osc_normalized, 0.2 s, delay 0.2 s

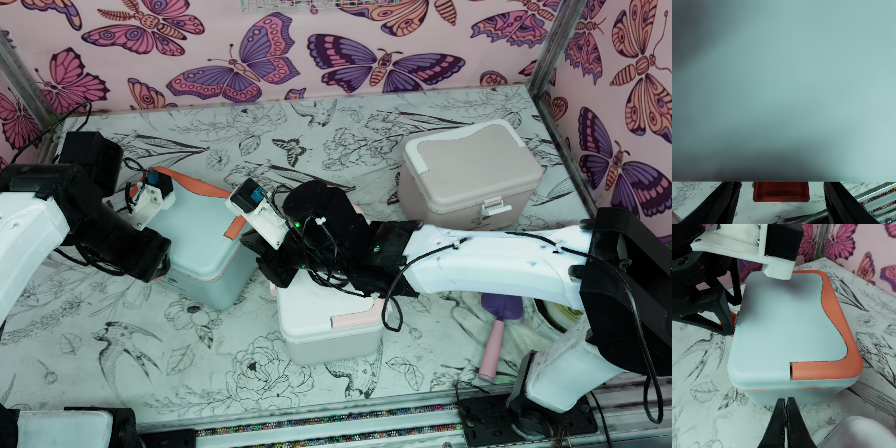R 251 95 188, 47 75 -46, 84 -53 0, 0. L 257 258 147, 18 -11 -98, -50 -87 1, 60. Camera -128 5 782, 55 -6 -83, -10 -99 0

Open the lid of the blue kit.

[0.000, 0.000, 0.000, 0.000, 0.000, 0.000, 1.00, -0.003, 0.000, -0.001, 0.000, 0.000, 0.000, -0.33]
